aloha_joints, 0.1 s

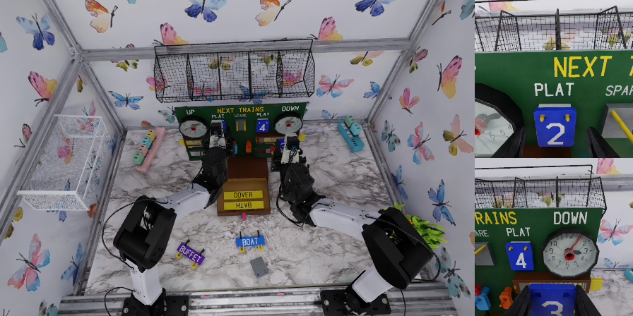R joints 35 94 49 46 35 0, 433 -117 263, 100 0 1, 0 -100 -2, 43. L joints -32 109 66 43 -32 0, 502 95 256, 100 -1 0, -1 -100 -1, 59. Camera -89 36 945, 57 0 -82, -3 -100 -2
[-0.563, 1.895, 1.144, 0.752, -0.559, 0.005, 0.63, 0.618, 1.645, 0.852, 0.811, 0.612, -0.008, 0.46]

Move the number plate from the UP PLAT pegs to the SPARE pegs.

[-0.556, 1.906, 1.158, 0.747, -0.549, 0.007, 0.63, 0.618, 1.645, 0.852, 0.811, 0.612, -0.008, 0.34]
